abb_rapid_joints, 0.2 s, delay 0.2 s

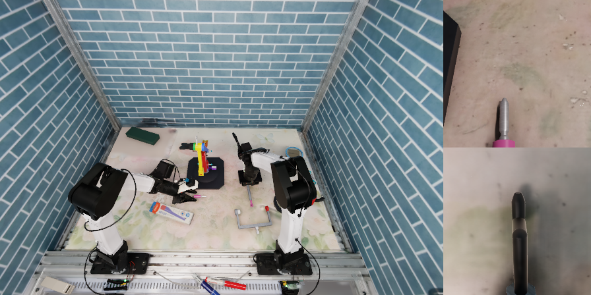R joints 18 111 71 -46 2 12, 341 -199 17, 7 -1 -100, 10 -99 2, 34. L joints -23 105 43 0 48 53, 271 55 26, 1 -81 -59, -100 -2 1, 36. Camera -151 -63 861, 65 -1 -76, 0 -100 1
T_ROB_R: MoveAbsJ [17.9,110.8,70.8,-45.9,2.0,12.2], vmax, fine, tool0;
T_ROB_R: g_MoveTo 33.9;
T_ROB_L: MoveAbsJ [-22.5,105.3,43.3,0.3,47.6,53.4], vmax, fine, tool0;
T_ROB_L: g_MoveTo 36.1;

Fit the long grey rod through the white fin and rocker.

T_ROB_R: MoveAbsJ [17.9,110.8,70.7,-45.8,2.0,12.1], vmax, fine, tool0;
T_ROB_R: g_MoveTo 34.4;
T_ROB_L: MoveAbsJ [-23.0,107.0,43.7,2.2,45.2,52.3], vmax, fine, tool0;
T_ROB_L: g_MoveTo 36.6;
